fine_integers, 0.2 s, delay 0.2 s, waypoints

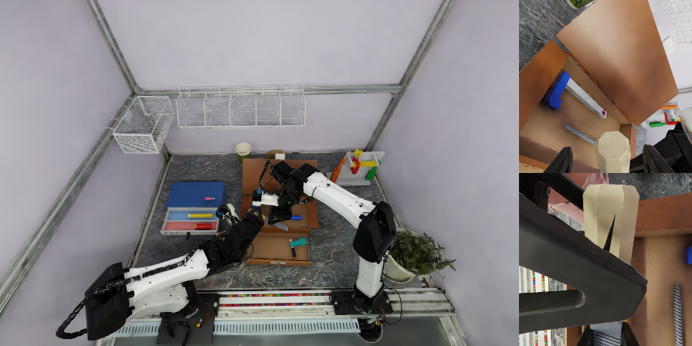R 248 10 166, -24 48 -84, 95 -7 -31, 20. L 256 73 188, 87 -30 -38, 18 -54 82, 54. Camera -115 52 888, 63 0 -77, -1 -100 -1
24775,992,16571,-19645,-16846,-1816,1977,25576,7324,18830,19840,8029,10804,5422

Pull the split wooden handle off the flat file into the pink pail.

24744,998,16480,-19573,-16834,-1852,0,25620,6862,19062,19755,7955,10489,5360
